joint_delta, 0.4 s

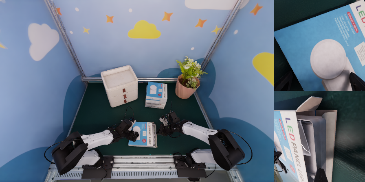R joints 26 78 31 -21 -32 37, 187 -111 42, 4 62 -78, -6 -78 -62, 0. L joints -47 74 25 -4 5 -22, 191 79 37, 35 -49 -80, -51 -82 27, 93. Camera -127 59 897, 65 -1 -76, 0 -100 1

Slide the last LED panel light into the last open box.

R481507467537463475500 L498514491461486507501
